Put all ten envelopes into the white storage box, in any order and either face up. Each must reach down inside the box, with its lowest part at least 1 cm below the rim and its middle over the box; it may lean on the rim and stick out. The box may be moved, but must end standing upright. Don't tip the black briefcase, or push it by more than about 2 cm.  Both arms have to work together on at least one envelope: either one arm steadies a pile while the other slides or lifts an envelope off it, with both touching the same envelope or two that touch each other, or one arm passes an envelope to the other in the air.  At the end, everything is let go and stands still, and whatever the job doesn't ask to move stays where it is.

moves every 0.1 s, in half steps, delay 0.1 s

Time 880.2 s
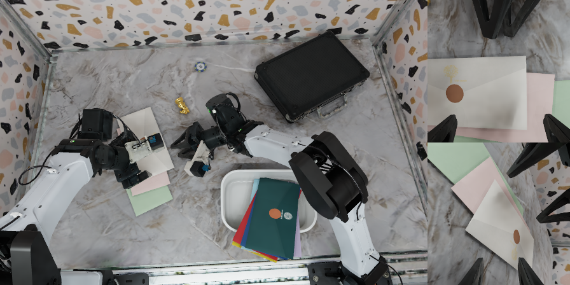C568 R471698325412544483453419534034 L450693318536590524538510408086

R494496500495498504500
R496500501494500502500
R496504501494500500500
R498506501494500500500
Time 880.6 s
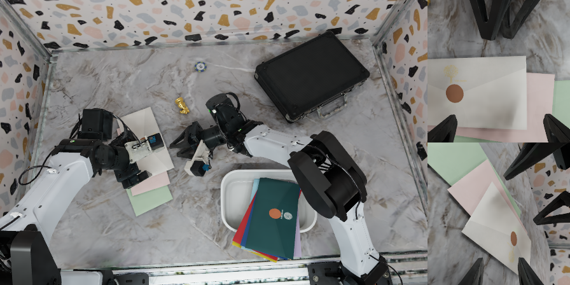C568 R471696325411542483454418534034 L450693318536590524538510408086

R498508501
R501514497
R502512499
R502508499
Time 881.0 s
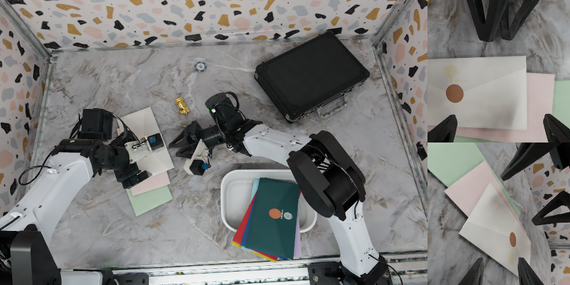C568 R470696325411542482455418536034 L450693318536590524538510408086

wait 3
L490518495
L478536490
L480556490
L490570489
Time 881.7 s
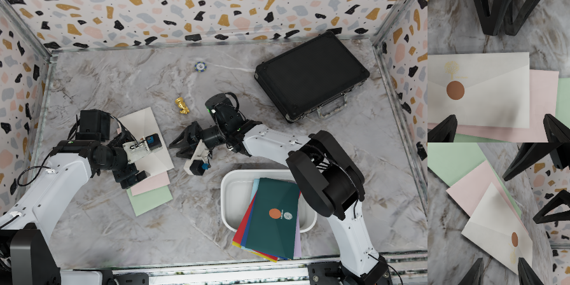C568 R470697325411542482454419536034 L448695318536590525539509408086

L503554495
L504534501
L503518503
L504516501504502499500
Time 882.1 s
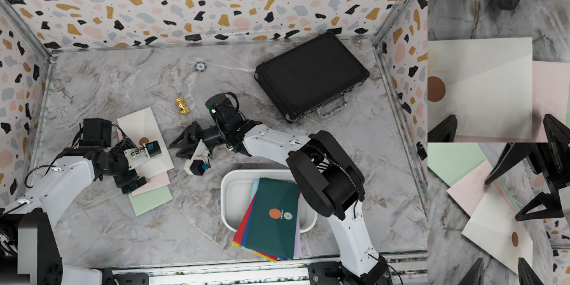C568 R471697325411542482454419536034 L447703317535591523539508408086

L501520496498502501500
L498522494
L496518499494502500500
L492514507
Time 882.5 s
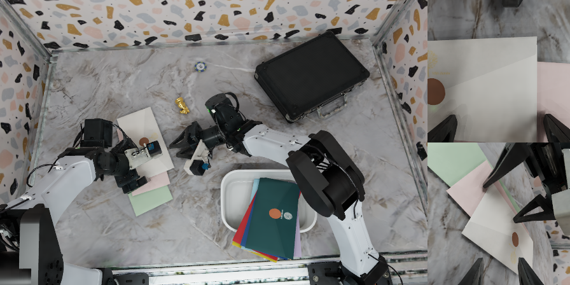C568 R471697325411542481454419536034 L447704318536591523539508408086

L489528493484502501500
L488542476473500502500
L488550462470500503500
L486560444466500507500
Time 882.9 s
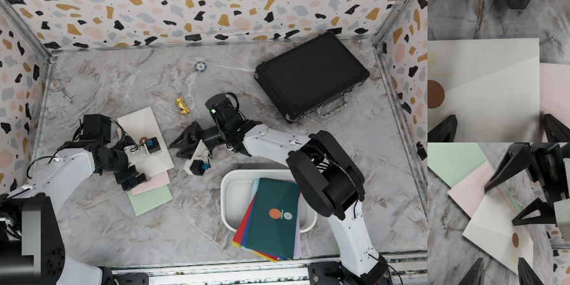C568 R471697325411542481454419536034 L447705320539590519539502408086

L489560432467498508495
L491562425465498509495
L491562419463498510491
L491566413461498510492
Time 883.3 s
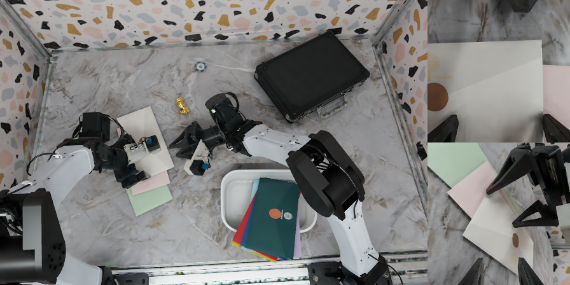C568 R471697325411542481454419536034 L447705320541590518538502407081

L491560415456496508489
L490554417451496505492
L491548425444496503495
L489542434441496500500
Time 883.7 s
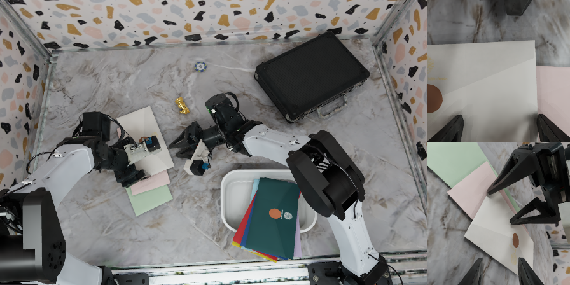C568 R471697325411542481454419536034 L448705319542589515537497407072

L489540440438496497494
L489536445439498494494
L489536453439500494495
L485536461442502496500
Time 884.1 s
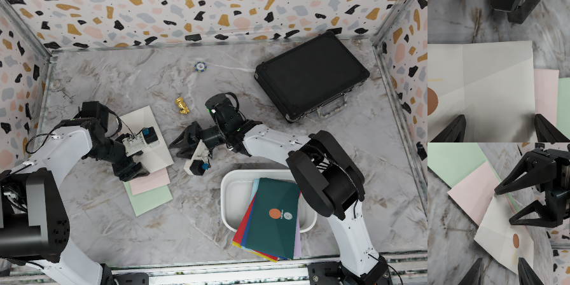C568 R471697325411542481454419536034 L448703319549587499537478410067

L486540464446502496494
L488542464448504496494
L488542468450504495495
L488544475452506494500
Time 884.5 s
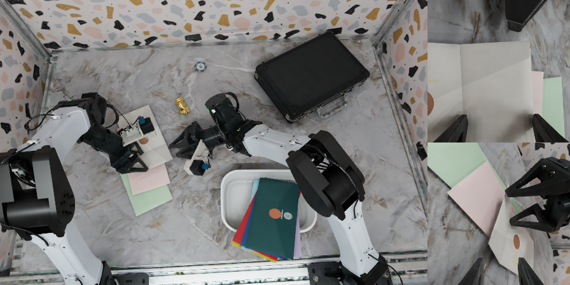C568 R471697325411542481454419536034 L448701320558579481534455418063

L487548473462506500500
L488552468474508504500
L489554466482508510500
L488556468485508511500
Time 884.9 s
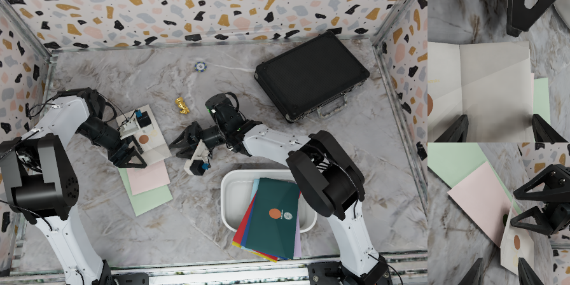C568 R471697325411542481454419536034 L448700321562574474532446422062

L488556470485508511500
L488556468485508511500
L488556470485508511500
L488556470485508511500
R497504499 L488556470485508511500
R493506498 L488556470485508511500
R490510495502500499500 L488556470485508511500
R487514494 L488556468485508511500
R475514493 L488556470485508511500
R462514493 L488556470485508511500
R453508490 L488556470485508511500
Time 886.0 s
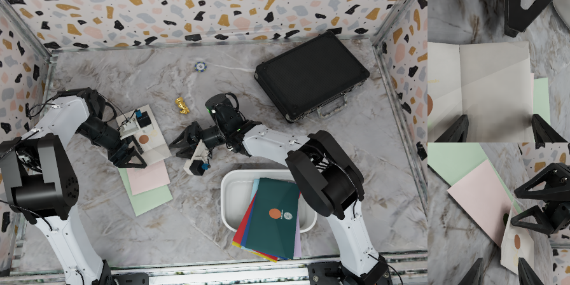C568 R470698325411542482454419536034 L448700321562574474532446422062

R444498489 L488556470485508513500
R451494491 L488556468485508511500
R458494494 L488556468485508513500
R470500497 L486556469485508513500
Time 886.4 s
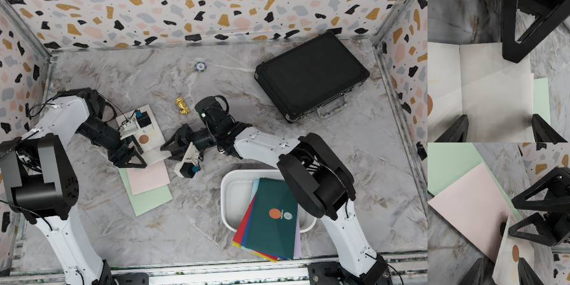C568 R463698323411542482454418535034 L448700321562574474532446422062

R476502497 L488556470485508513500
R480504496500502500466 L486556469485508511500
R484502495500500500466 L486556469485508513500
R484500497501500502487 L486558469485508513500
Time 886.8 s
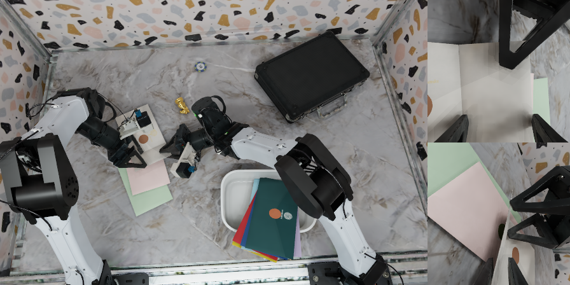C568 R462698324411542482454419536009 L448700321563574475532446422061

R486504490 L489560466483510514500
R488510489 L490560463483510514500
R487510487 L490560463481510514500
R488506489 L490560463481510514500
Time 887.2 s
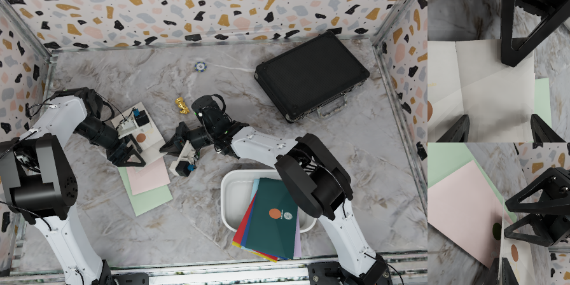C568 R462697324411541483455418535002 L447700322563574476533447422060

R488502489 L490560463481510514500
R490494489 L495510477490506507513
R489486487 L499460492499502503513
R496458489510494499499 L482434485510502505521
R503430491519490500500 L465412482523502507514
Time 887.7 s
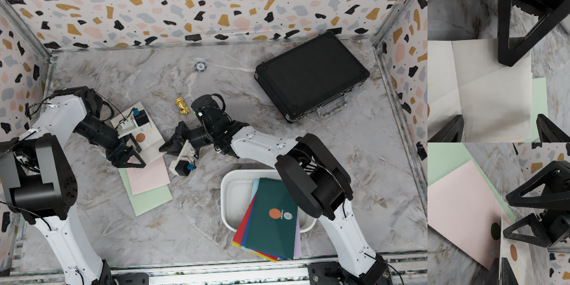C568 R461696325410541483456417535002 L447699322563574476533446422075

R521406493526488502500 L471420476519502507507
R534384502531486505500 L478442471509502503500
R564378511525490507500 L495478470496504501500
R591382515516492505500 L503498470492506501500
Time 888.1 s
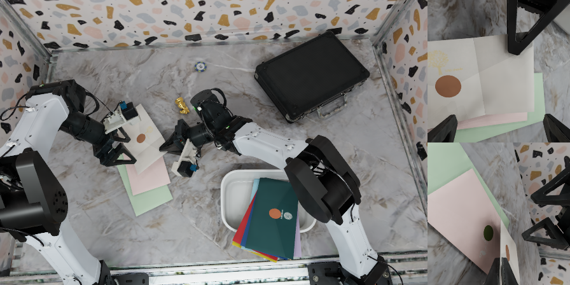C568 R464686323412544482453415522001 L442688323561578486535458417085

R599394495508498499500 L503498472492506501500
R593410462504502492500 L503498472492506501500
R584412414501502489500 L503496476492504501500
R580404388500502487500 L501496485
